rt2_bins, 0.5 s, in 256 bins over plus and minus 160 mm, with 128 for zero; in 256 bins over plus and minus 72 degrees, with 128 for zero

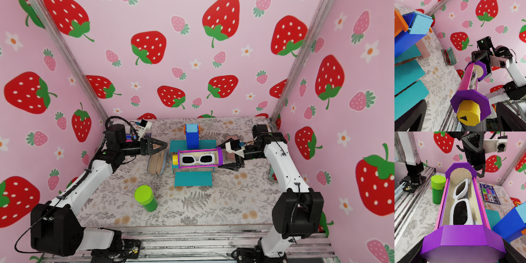R 309 -119 290, -4 96 -28, 97 11 23, 80. L 338 120 307, 26 -95 -15, -46 -27 84, 85. Camera -77 -64 900, 64 6 -76, 7 -100 -2

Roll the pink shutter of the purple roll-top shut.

0 136 141 109 129 131 128 153 117 137 95 118 147 120 30
